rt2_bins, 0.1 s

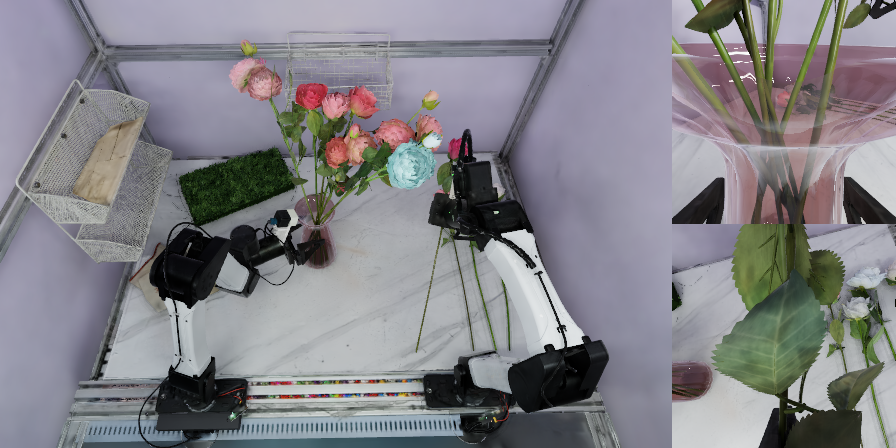R 328 -245 270, 65 8 -76, -13 -97 -21, 1. L 370 51 133, 42 -91 -1, -91 -42 1, 77. Camera -194 -6 994, 56 0 -83, -2 -100 -1

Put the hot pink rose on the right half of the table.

0 134 126 118 124 135 129 255 128 128 128 128 128 128 67
